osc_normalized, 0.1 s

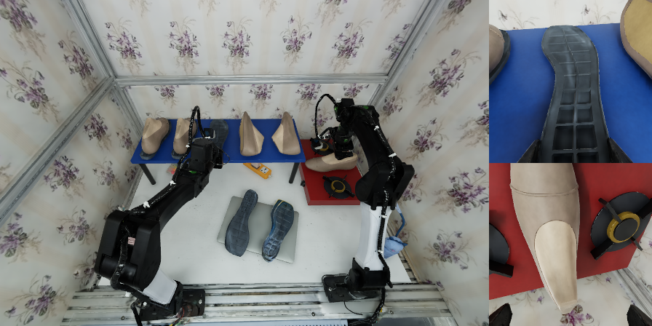R 487 -372 184, 26 -24 -94, 96 -5 28, 94. L 475 159 219, 89 -15 -43, -17 -99 0, 54. Camera -74 83 789, 64 -6 -76, -8 -100 1

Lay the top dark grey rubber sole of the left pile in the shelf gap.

[0.000, 0.000, 0.000, 0.000, 0.000, 0.000, -0.99, -0.002, 0.003, 0.000, 0.000, 0.000, 0.000, 0.74]
